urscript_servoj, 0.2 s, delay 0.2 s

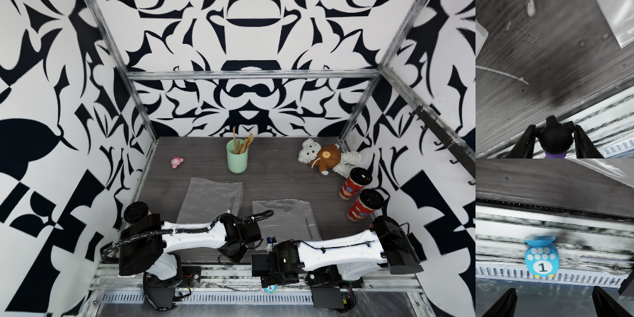R joints 91 83 54 -61 -2 82, -11 -72 73, -5 0 -100, 14 -99 -1, 71. L joints -71 85 49 -52 0 -35, 74 83 46, 0 -1 -100, -58 -81 0, 36. Camera -127 59 895, 62 0 -78, 0 -100 0
servoj([1.5807, 1.4464, 0.9385, -1.0600, -0.0426, 1.4372]) # right
rq_move(52) # right
servoj([-1.2372, 1.4895, 0.8617, -0.9142, 0.0072, -0.6112]) # left
rq_move(151) # left

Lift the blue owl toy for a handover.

servoj([1.6229, 1.4990, 0.9757, -1.0421, 0.0016, 1.4795]) # right
rq_move(50) # right
rq_move(186) # left
